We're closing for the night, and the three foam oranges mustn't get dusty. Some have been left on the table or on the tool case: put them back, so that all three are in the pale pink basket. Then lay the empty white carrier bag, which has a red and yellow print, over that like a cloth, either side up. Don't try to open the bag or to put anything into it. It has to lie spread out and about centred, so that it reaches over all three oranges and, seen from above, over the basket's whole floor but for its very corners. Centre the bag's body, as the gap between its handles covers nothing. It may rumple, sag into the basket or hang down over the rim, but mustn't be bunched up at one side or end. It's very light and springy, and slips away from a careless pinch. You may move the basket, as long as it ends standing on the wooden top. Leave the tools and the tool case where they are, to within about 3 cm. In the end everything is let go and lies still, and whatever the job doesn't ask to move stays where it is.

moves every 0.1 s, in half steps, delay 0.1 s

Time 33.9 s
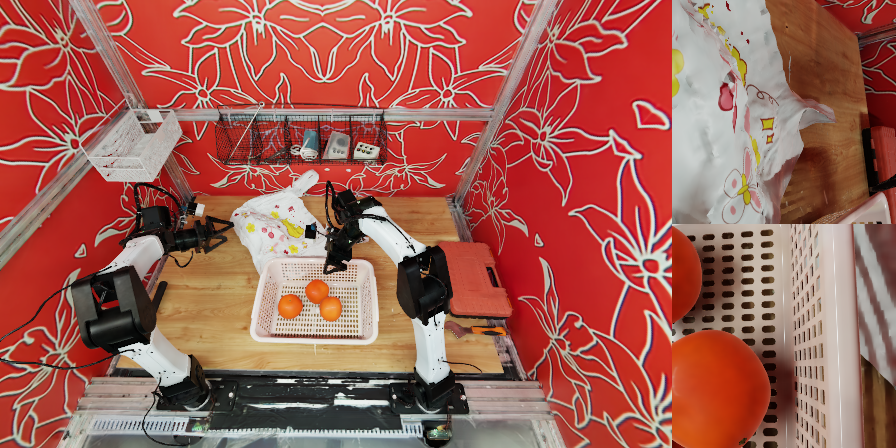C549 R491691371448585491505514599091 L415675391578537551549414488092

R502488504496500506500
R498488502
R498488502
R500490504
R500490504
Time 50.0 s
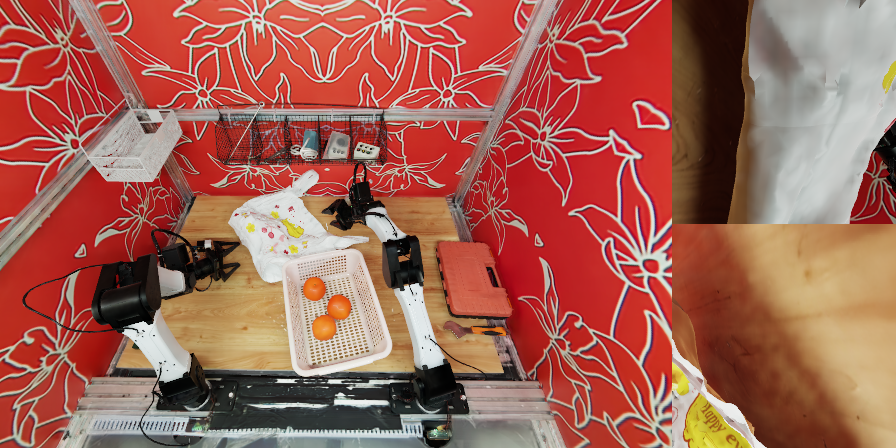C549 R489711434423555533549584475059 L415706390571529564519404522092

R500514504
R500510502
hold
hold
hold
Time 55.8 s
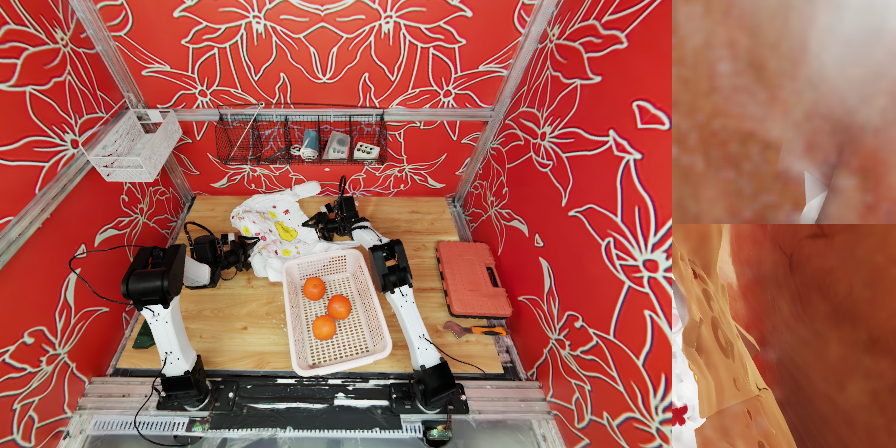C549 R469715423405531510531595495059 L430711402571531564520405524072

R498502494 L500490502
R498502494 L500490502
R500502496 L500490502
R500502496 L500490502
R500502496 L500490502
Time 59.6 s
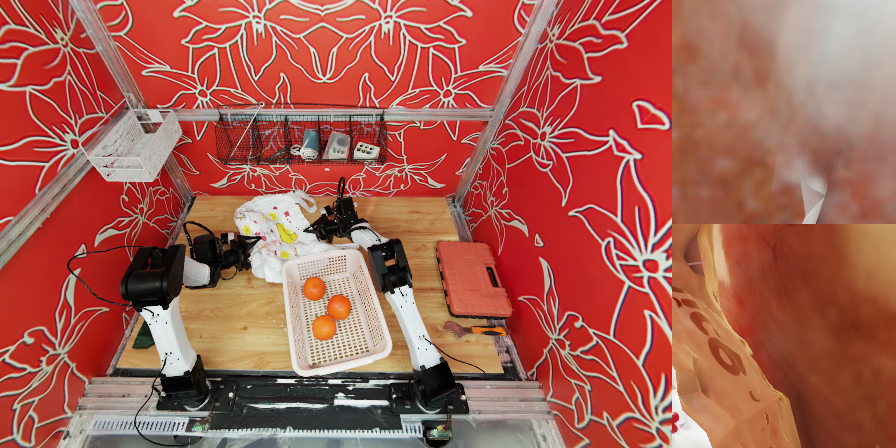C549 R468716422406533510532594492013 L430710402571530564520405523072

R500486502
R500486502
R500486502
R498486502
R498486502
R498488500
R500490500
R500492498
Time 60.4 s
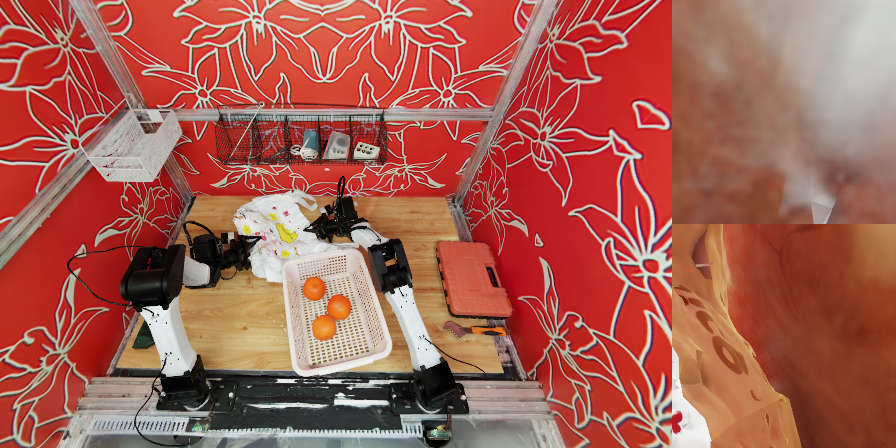C549 R468715422406533511532594493013 L430710402571530564520405523072

R500494498
R498496498
R498498496
R498500496
R498500496
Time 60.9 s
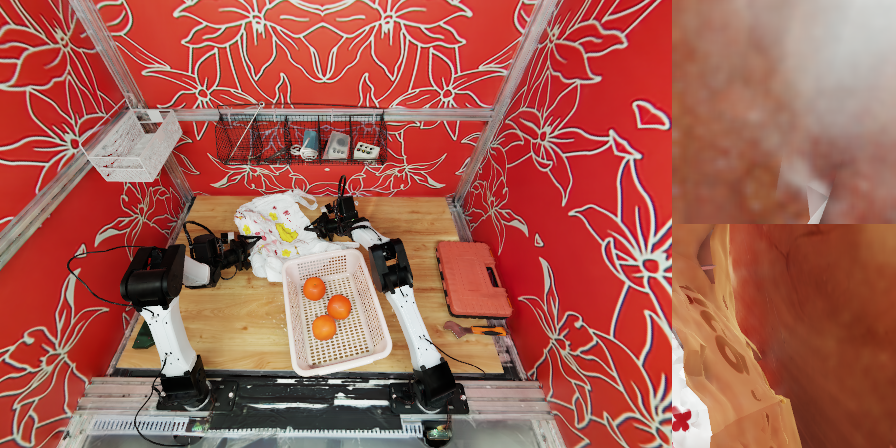C549 R469715422406533511532594493013 L430710402571530564520405523072

R498500496
R498500496
R498500496
R498500496
R498500496
R508462505500502504490 L505464514500506498490
R519424517502506504490 L510428527498510498490
R530390524502512506490 L517394539498514496490
R536374529502514506490 L521386539496516496490
R544376529502518504490 L530400522490520495490
R554392528500520502490 L539418509484522495490
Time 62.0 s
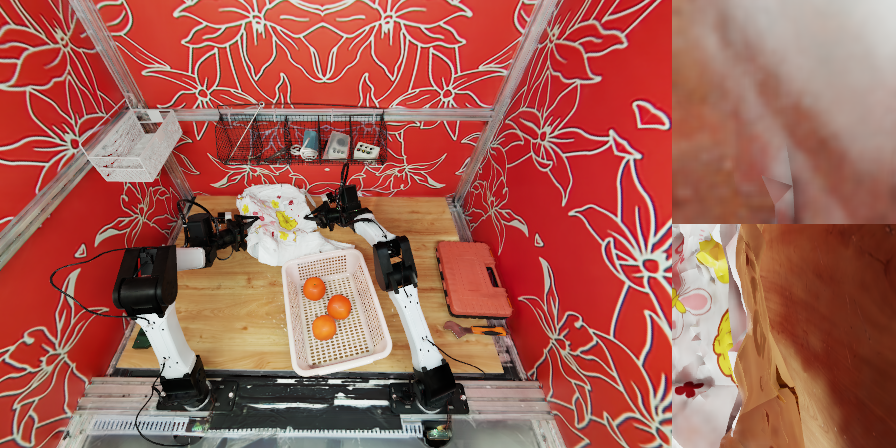C549 R471694425405528516528596496013 L431687413574524562519403515072

R563406511494520500490 L550430492475522494490
R566414501490522497490 L557430480473520494490
R573426482484520495490 L566432465471520492490
R576436472481520493490 L569432457471518492490
R577448460477518492490 L574434450469518492490
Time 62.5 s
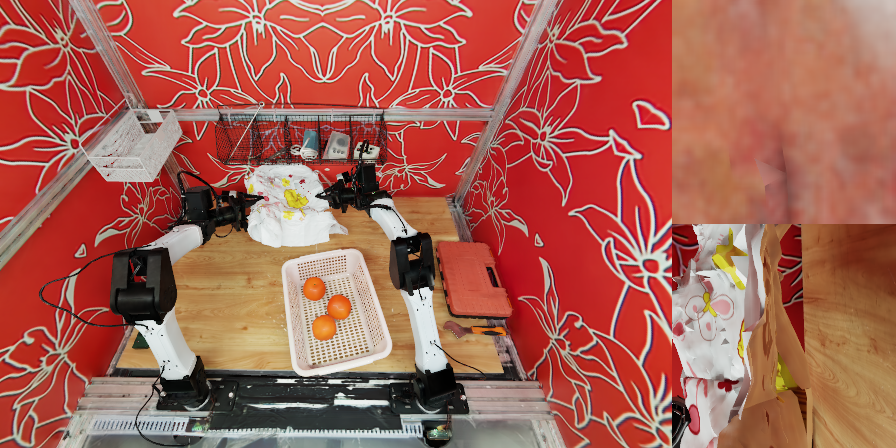C549 R483672424407526524526596494013 L439671414580526553518404519072

R577458456475518492490 L576436448469516492490
R579462454475518492490 L576436444469516490490
R577466452475518492490 L576436444469514490490
R577466452475518492490 L574436444469514492490
R577466452475516490490 L574432446471514492490
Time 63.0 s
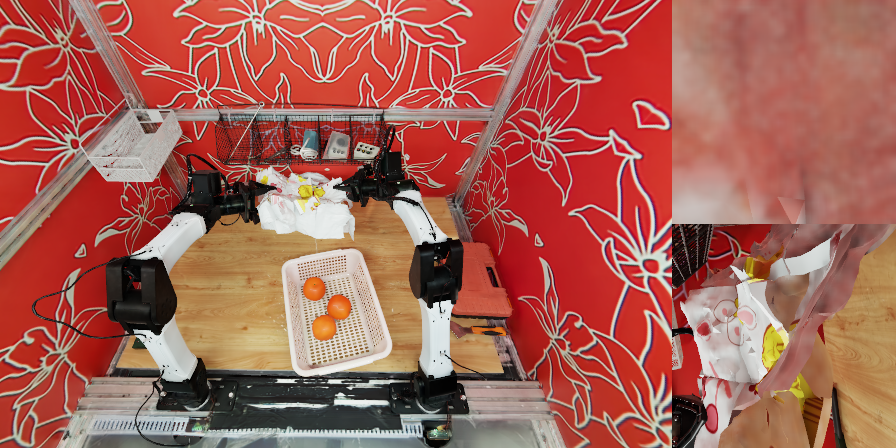C549 R498653414409530530526595484013 L453655406586528542516406529072

R554494468477512492490 L551456460477510494490
R529520486481508491490 L526482472482504497490
R510538501485504493490 L505502486486502499490
R505542510487504493490 L501506492488500499490
R505538514492504495490 L502502496494500498490
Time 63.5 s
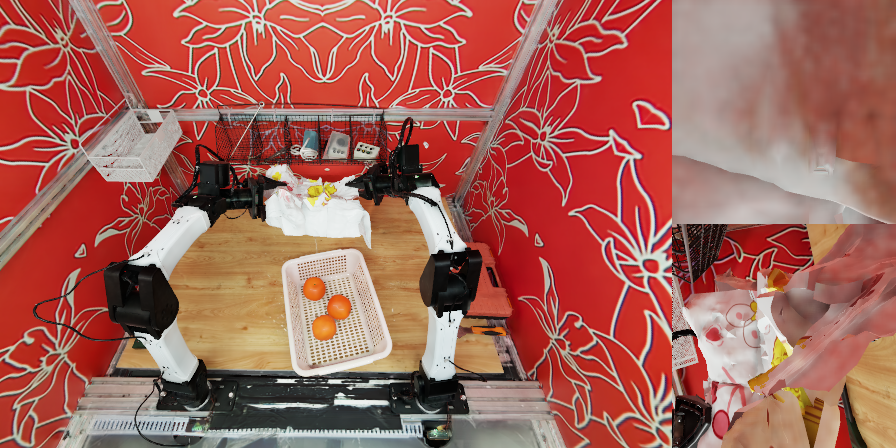C549 R506646407411533532526593476013 L461648401589530535516408537071

R505536516494504494490
R505534518496504494490
R505532518496504494490
R505530516496504496490
R507522514496504496490
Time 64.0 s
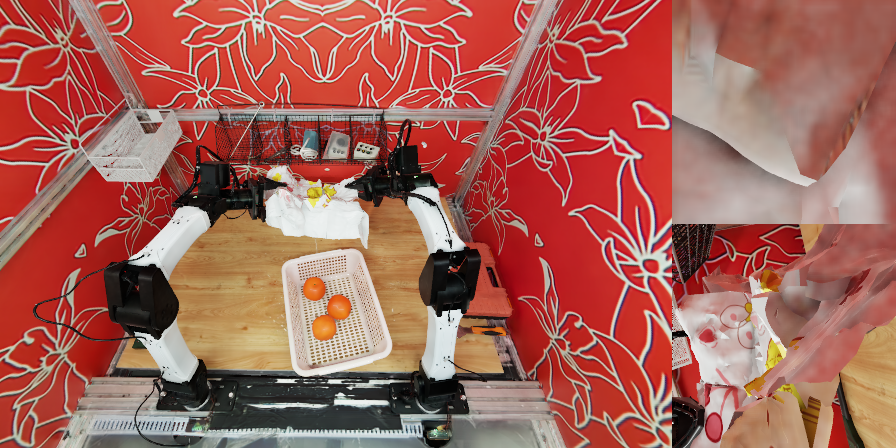C549 R506648408412535531527593475013 L462648400589530535515409539071

R505512508
R504506506
R504502504
R504502504 L498496500
R504502504
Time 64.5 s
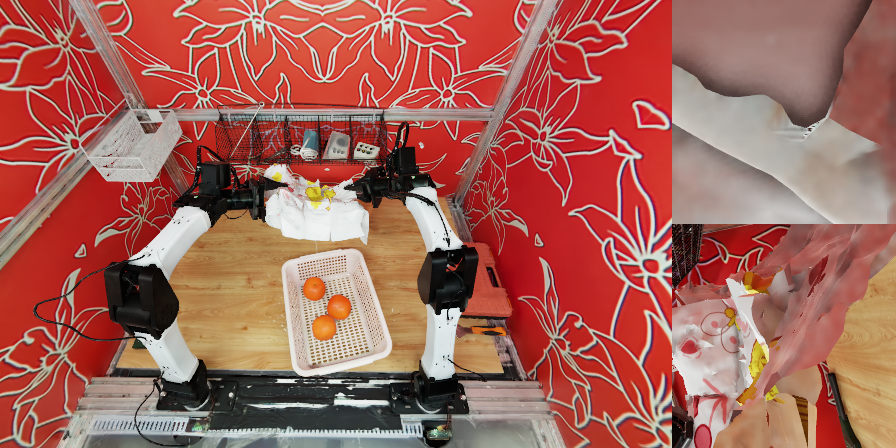C549 R505650408412536531528592473013 L462648400589530534515409539071

R504502502
R504502502
R504502502
R504502502
R504502502
R504502502
R504502502
R504502502
R504502502
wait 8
R508504473 L506506473
R516506443 L512514445
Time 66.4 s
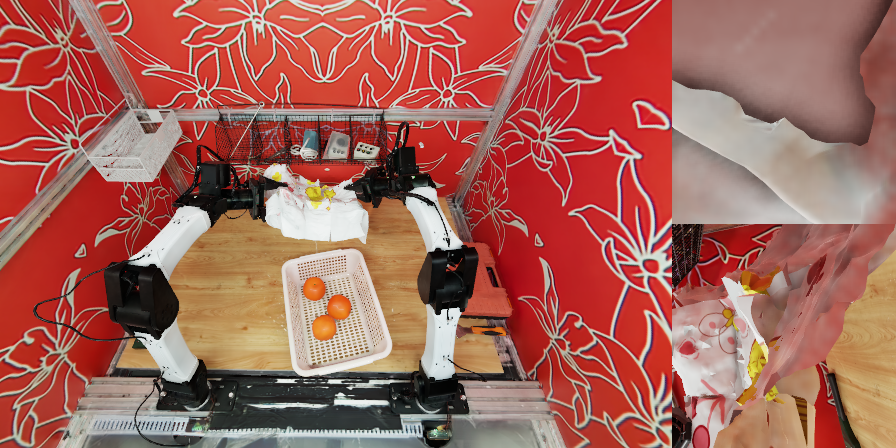C549 R505651408412536530528592473013 L462648400589530534515409539071

R520504422502504500490 L516518423500502500490
R524482416510504501490 L518508418
R524468420516504501490 L518504422508498499490
R524474426514504501490 L517512429506496500490
R522486424512504501490 L517520429
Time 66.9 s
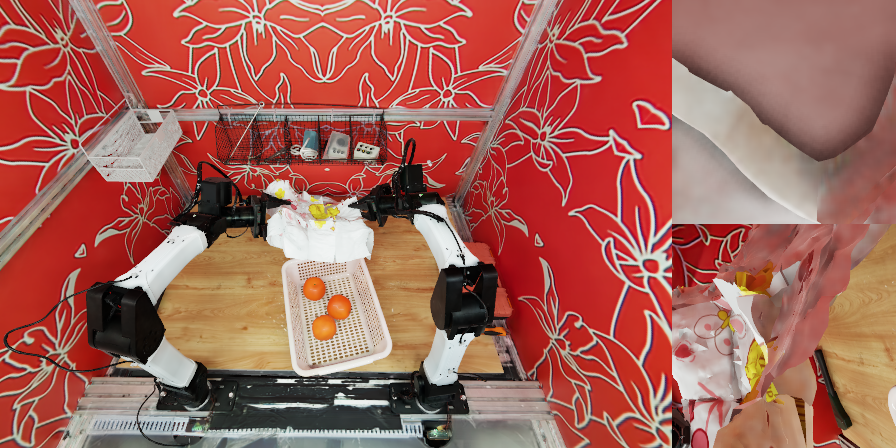C549 R509654392412537530528591469013 L466652384590530530517410539071

R520496420510502499490 L517526431
R520496422510502499490 L517530431502496502490
R518498424512502501490 L517532433
R518506422512502501490 L517538433502494502490
R516512425510502501490 L517544435502494500490
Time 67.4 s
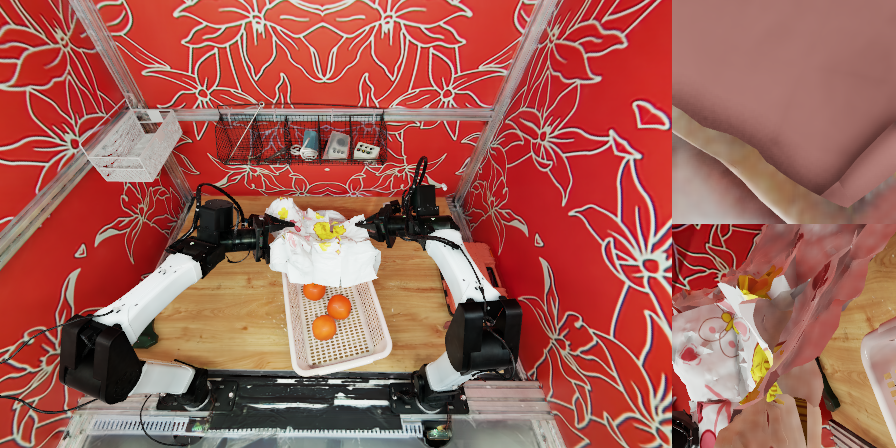C549 R513657373413538532528591469013 L470656365591530529518409537070

R515518429512500501490 L515548437502494500490
R513522431514498501490 L514550441504492500490
R511526433514498503490 L514552443504492502490
R511530435514498503490 L514554445504492502490
R509534437516498503490 L512556449504490502490
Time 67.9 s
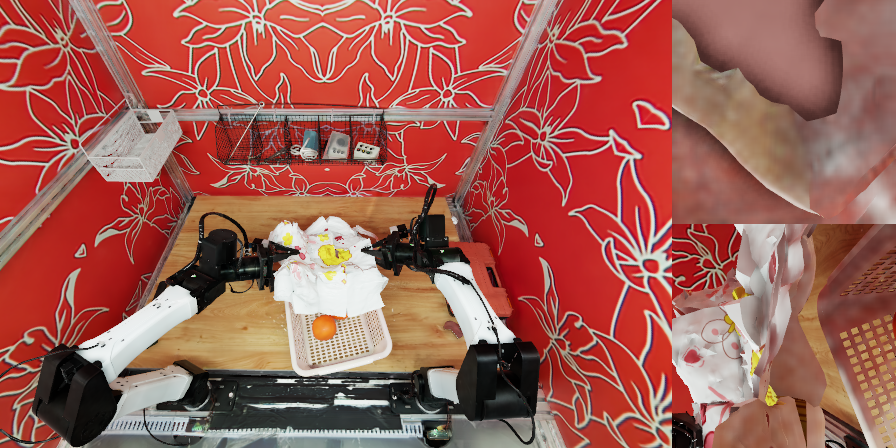C549 R516664360413537533527591469013 L472664351591530528519409536070

R510536441516498501490 L510558451502490502490
R508542445520498502490 L511558455506490502490
R506544451524496504490 L509554461512490501490
R503546458526496504490 L509550465514490501490
R500524474524496502490 L504534480512490501490
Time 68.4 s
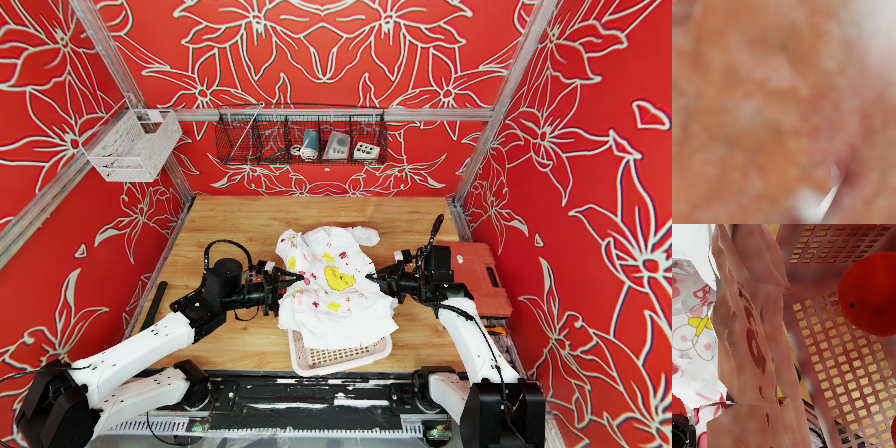C549 R519676347413535535525592472013 L475674339591531529521408533070

R499518486528496502490 L503522492516490501490
R497514492528498502490 L502518498516490501490
R497522490526498502490 L502522496516492501490
R497518492524498502490 L502518496516492501490
R498510496522498502490 L502510500518494499490
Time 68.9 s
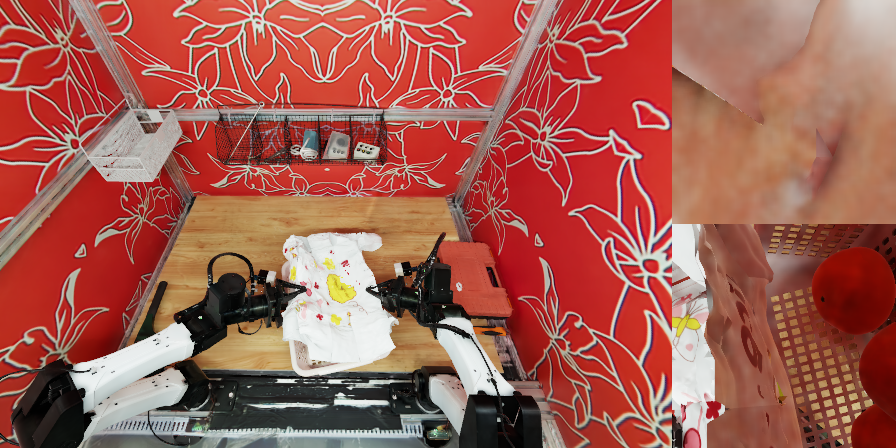C549 R519684342412530537524595481013 L476679335589531532522407528070

R498508496518500503490 L502506500518494499490
R498506496516500501490 L500504500516494499490
R500506496514500501490 L502504500516494499490
R500506496514500501490 L500504500516494497490
R500508496512500501490 L500504500514494497490
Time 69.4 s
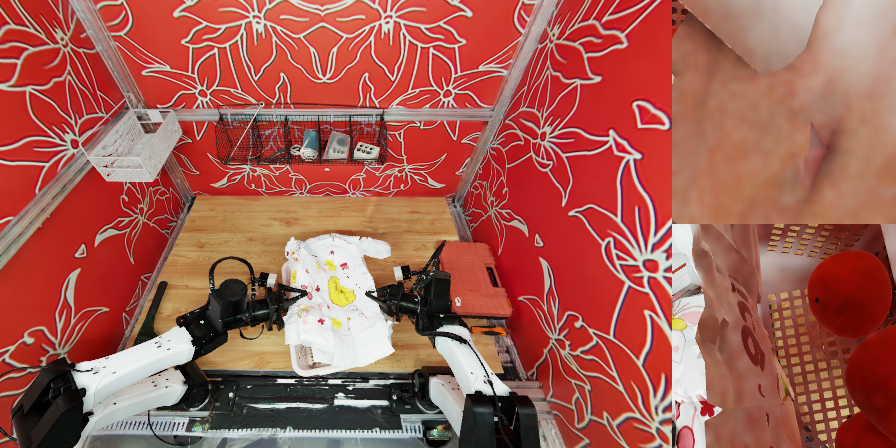C549 R519687341411526539523597488013 L477681334589531534524406523070

R500506496510500501490 L500500502512494497490
R500500500508500499490 L500494504512496495490
R498498500506502500490 L500494504510496495490
L500494504510496495490
L500496504508496495490
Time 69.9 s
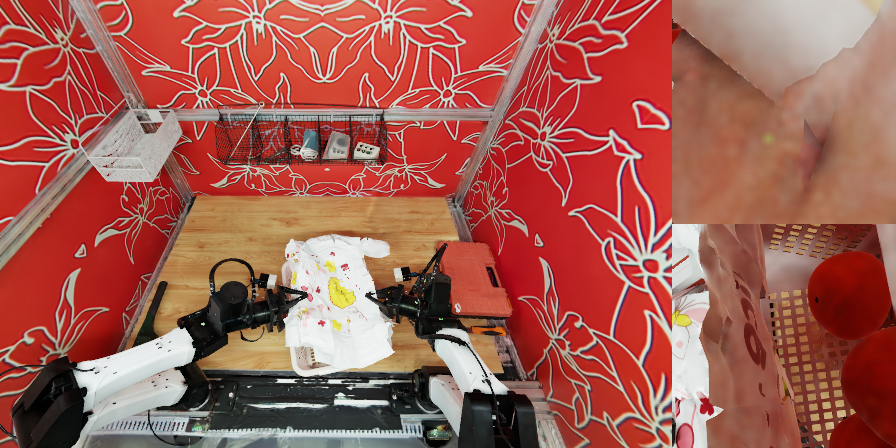C549 R519687341411524539522597491013 L477682334589530535524405521070

L500496502508496497490
L500496502506496498490
L500496502
hold
hold
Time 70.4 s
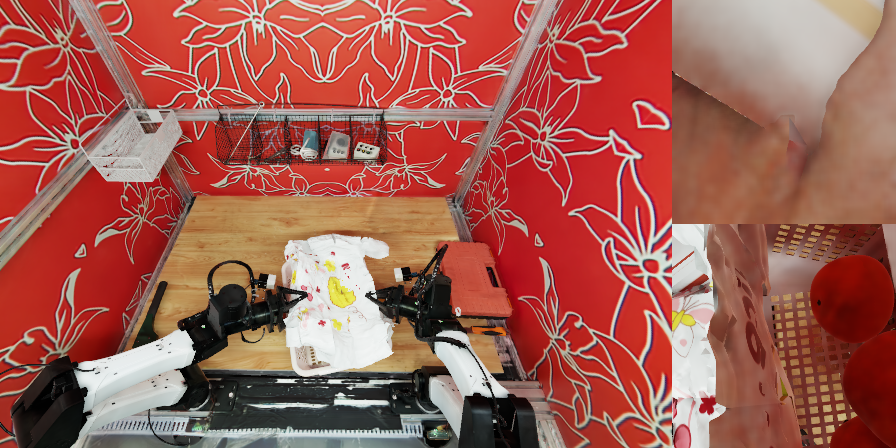C549 R519687341412523540522597492013 L477681334589527537522404518070

hold
hold
hold
hold
hold
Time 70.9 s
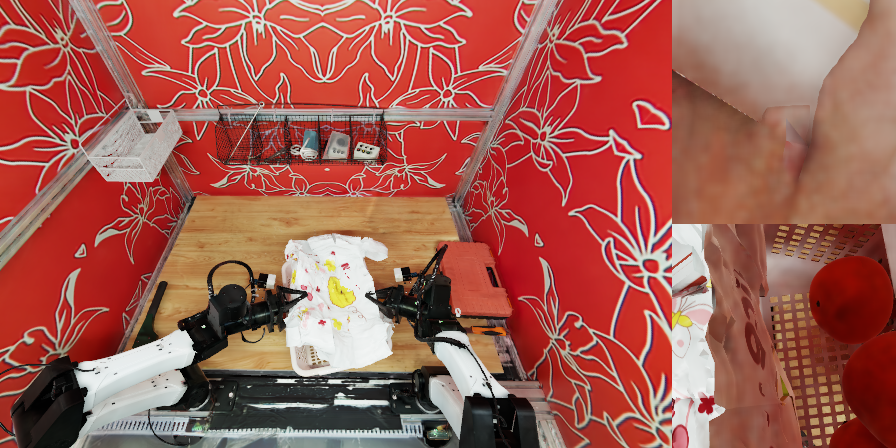C549 R519687341412524540523597492013 L477681334589527538522404518070

hold
hold
hold
hold
hold
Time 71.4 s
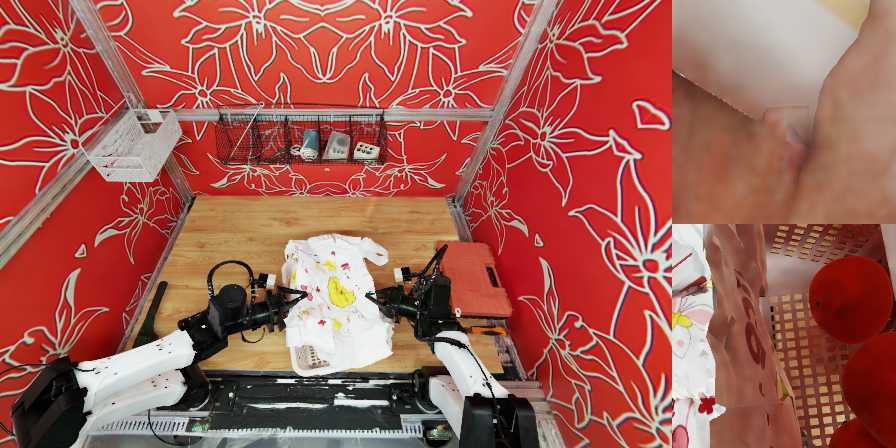C549 R519687341412524540523597492013 L477681334589527538522404518070

hold
hold
hold
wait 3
R500496496496494498490 L501498492494496498490
R502492494492492499490 L503496484490494499490
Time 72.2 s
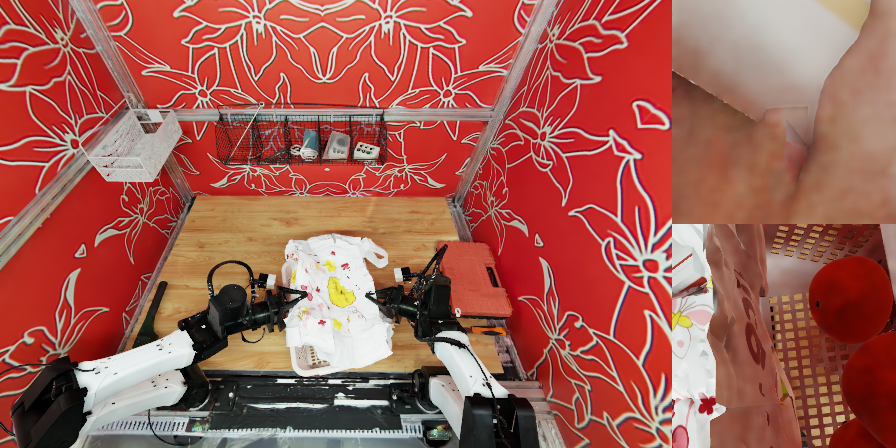C549 R519688341412524540523597492013 L477681334589527538522404518070

R502488494492490497490 L503492482488490497490
R502484496496492498490 L499496490490490499490
R502494496498492500490 L498504496492488501490
R504498496500492502490 L498510496494488502490
R504498498504490502490 L499510490498488502490
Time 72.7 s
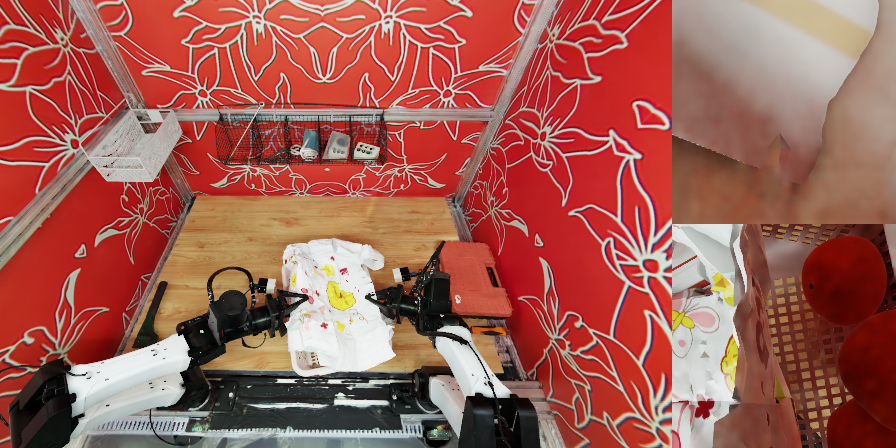C549 R519688339410528535525596488013 L478680330587528540520404522070

R504494500508490503490 L499508490500488502490
R502490502510492503490 L498504498500488500490
R502486504510494503490 L496500504500490500490
R502484506508496501490 L496496506500492498490
R500482506508496501490 L496496506
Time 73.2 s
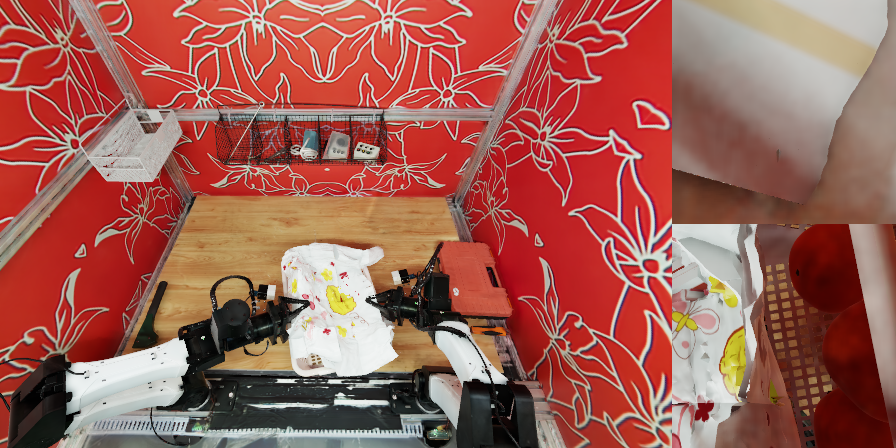C549 R519690338409527532525596488013 L478682328586529543521405522070

R501482508506498502490 L496496504
R501482508506498502490 L498494504
R502484506506498502490 L498494502
R500490504 L500496502
R500494502
